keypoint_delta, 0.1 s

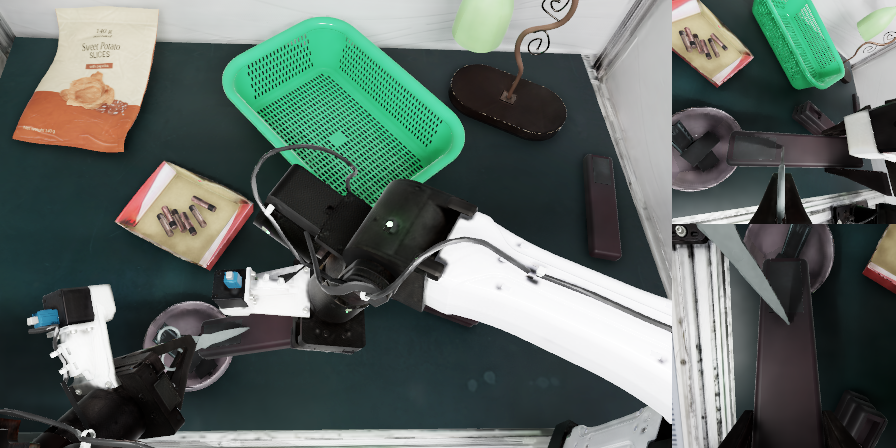R -5 559 170, -30 95 -1, -2 1 100, 46. L -130 516 126, 39 54 74, 79 -61 3, 4. Camera 728, 4 88 47, 100 -5 0

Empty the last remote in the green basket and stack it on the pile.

R501500500501500549503499456 L491509500488510500493502500
